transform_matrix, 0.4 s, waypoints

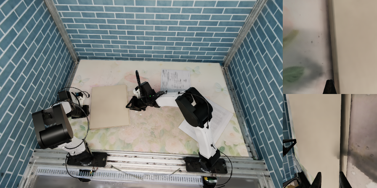R 307 112 45, 5 76 -65, 12 -65 -75, 26. L 264 365 29, 40 -22 -89, 10 -96 27, 0. Camera -181 3 906, 56 4 -82, 5 -100 -1
right matrix: 0.992 0.115 0.048 0.307 0.040 -0.654 0.755 0.112 0.118 -0.748 -0.654 0.045; gripper: 0.026
left matrix: 0.913 0.096 0.396 0.264 0.194 -0.957 -0.216 0.365 0.359 0.274 -0.892 0.029; gripper: 0.000

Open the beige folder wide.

right matrix: 0.992 0.119 0.050 0.310 0.042 -0.666 0.745 0.114 0.122 -0.736 -0.665 0.034
left matrix: 0.919 0.094 0.384 0.261 0.190 -0.957 -0.220 0.364 0.346 0.275 -0.897 0.027
